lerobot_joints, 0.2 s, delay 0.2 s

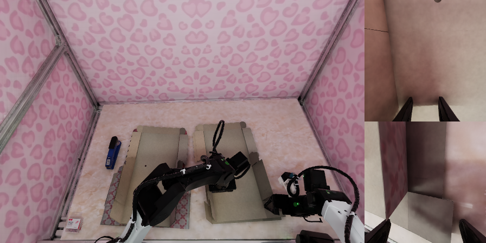R joints -11 52 22 -49 -26 -6, 158 -259 38, 25 40 -88, 1 -91 -40, 86. L joints -58 123 90 -47 -7 -58, 254 -60 20, 18 -8 -98, 1 -100 8, 32. Camera -100 65 897, 63 2 -78, -3 -100 -5
{"right_j1.pos": -11.0, "right_j2.pos": 52.4, "right_j3.pos": 22.3, "right_j4.pos": -48.9, "right_j5.pos": -26.1, "right_j6.pos": -6.4, "right_grip.pos": 97, "left_j1.pos": -58.3, "left_j2.pos": 122.9, "left_j3.pos": 90.2, "left_j4.pos": -47.3, "left_j5.pos": -6.6, "left_j6.pos": -57.7, "left_grip.pos": 35}

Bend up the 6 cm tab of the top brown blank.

{"right_j1.pos": -11.1, "right_j2.pos": 52.7, "right_j3.pos": 21.7, "right_j4.pos": -48.7, "right_j5.pos": -25.7, "right_j6.pos": -6.5, "right_grip.pos": 98, "left_j1.pos": -58.3, "left_j2.pos": 124.0, "left_j3.pos": 90.2, "left_j4.pos": -46.7, "left_j5.pos": -7.3, "left_j6.pos": -58.0, "left_grip.pos": 36}
